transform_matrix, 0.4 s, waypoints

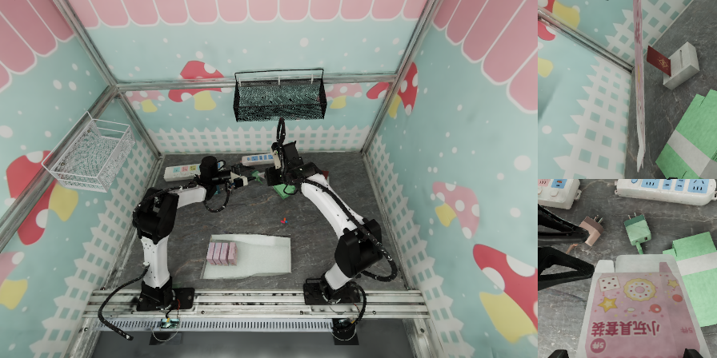R 385 -112 234, 58 36 -73, 34 -92 -18, 62. L 449 -21 170, 23 -97 -11, -56 -4 -83, 35. Camera -152 -93 922, 60 0 -80, -3 -100 -2
right matrix: 0.742 0.341 0.577 0.385 0.146 -0.923 0.357 -0.112 0.654 -0.180 -0.734 0.234; gripper: 0.062
left matrix: -0.798 -0.557 0.231 0.449 -0.251 -0.041 -0.967 -0.021 0.548 -0.830 -0.107 0.170; gripper: 0.035

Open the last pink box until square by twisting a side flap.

right matrix: 0.720 0.336 0.607 0.386 0.124 -0.923 0.364 -0.111 0.682 -0.187 -0.707 0.237; gripper: 0.058
left matrix: -0.798 -0.557 0.232 0.453 -0.252 -0.041 -0.967 -0.033 0.548 -0.830 -0.107 0.170; gripper: 0.036
